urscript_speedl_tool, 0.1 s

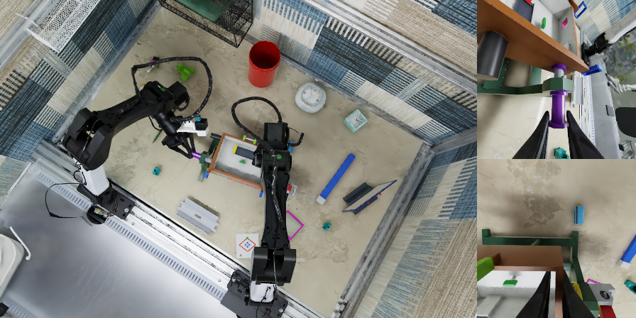R 103 1061 197, 6 98 20, 95 1 -31, 17. L -153 1079 223, 50 55 -67, -25 -65 -72, 25. Camera 1189, 0 98 18, 100 0 0

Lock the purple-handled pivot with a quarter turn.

speedl(in_tool([0.000, 0.000, 0.000, 0.00, 0.00, 0.00]), a=5) # right
rq_move(211) # right
speedl(in_tool([0.005, -0.014, 0.001, -0.09, -0.02, -0.10]), a=5) # left
rq_move(255) # left
